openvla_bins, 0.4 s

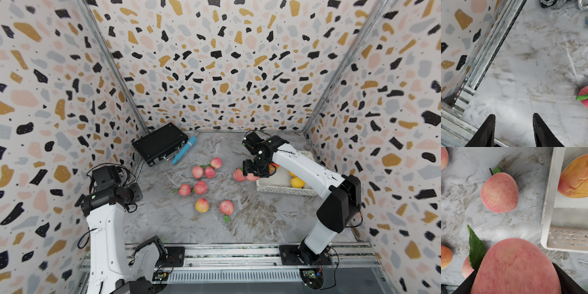R 150 133 719, -9 56 82, 99 9 5, 70. L -369 202 629, -26 26 93, 86 -38 35, 40. Camera 790, 2 -64 -77

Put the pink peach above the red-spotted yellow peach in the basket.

169 133 148 128 128 127 127 128 128 128 128 128 128 108
